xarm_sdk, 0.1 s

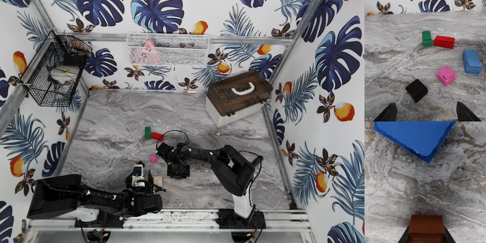R 191 -26 17, -3 0 -100, 0 -100 0, 31. L 182 143 80, 94 4 -34, 3 -100 -4, 69. Camera -123 -25 946, 57 -2 -82, 1 -100 2
right.set_servo_cartesian([191.1, -26.0, 16.8, 179.9, 1.5, 0.3])
right.set_gripper_position(279)
left.set_servo_cartesian([181.9, 142.6, 80.1, -173.5, -69.7, -4.3])
left.set_gripper_position(627)

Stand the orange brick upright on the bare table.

right.set_servo_cartesian([189.3, -25.2, 14.8, 179.6, 1.7, 0.3])
right.set_gripper_position(452)
left.set_servo_cartesian([182.0, 142.7, 80.2, -173.5, -69.7, -4.4])
left.set_gripper_position(622)
